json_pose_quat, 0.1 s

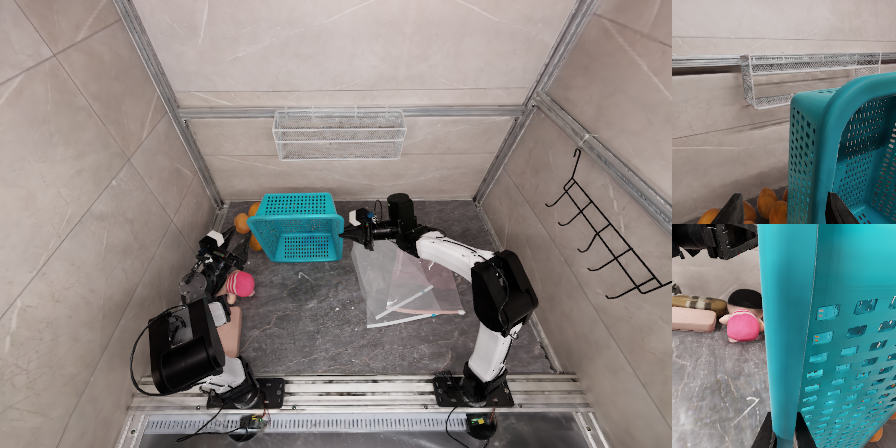R 379 38 238, 9 97 -22, 97 -4 23, 10. L 350 331 277, 86 -43 27, -42 -90 -9, 45. Camera -128 60 879, 65 0 -76, -1 -100 -1
{"right": {"position": [0.379, 0.038, 0.238], "rotation": [0.363, -0.512, -0.590, -0.507], "gripper": 0.010}, "left": {"position": [0.350, 0.331, 0.277], "rotation": [0.144, 0.581, -0.164, 0.784], "gripper": 0.045}}

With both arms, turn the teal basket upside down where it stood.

{"right": {"position": [0.367, 0.040, 0.250], "rotation": [0.344, -0.504, -0.599, -0.518], "gripper": 0.000}, "left": {"position": [0.373, 0.369, 0.257], "rotation": [0.116, 0.617, -0.136, 0.766], "gripper": 0.046}}
